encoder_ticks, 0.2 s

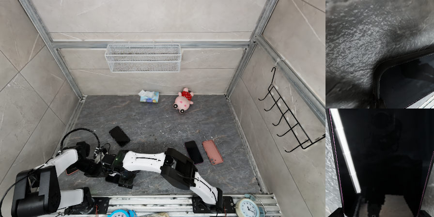R joints 74 128 101 -63 0 -6, 120 107 25, 0 1 -100, 98 -18 -1, 70. L joints 10 76 30 -55 28 23, 140 250 19, -9 -49 -87, -15 -85 50, 3. Camera -117 -57 888, 64 -1 -77, -1 -100 0
2892,3504,3192,1334,2049,1981,70,2160,2910,2391,1420,2369,2307,3

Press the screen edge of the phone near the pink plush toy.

2892,3519,3185,1344,2052,1981,64,2156,2924,2366,1457,2327,2306,0
